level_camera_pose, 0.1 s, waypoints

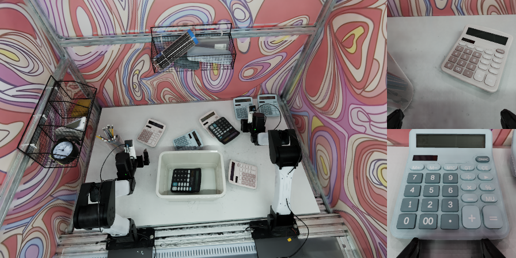R 289 984 719, -7 54 84, 100 0 8, 55. L -312 917 491, -5 44 90, 100 2 5, 95. Camera 997, -2 83 56, 100 2 0
R572746430493554584600500508055 L422729373495544590600502505095

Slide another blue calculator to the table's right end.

R573746432495554584600500506056
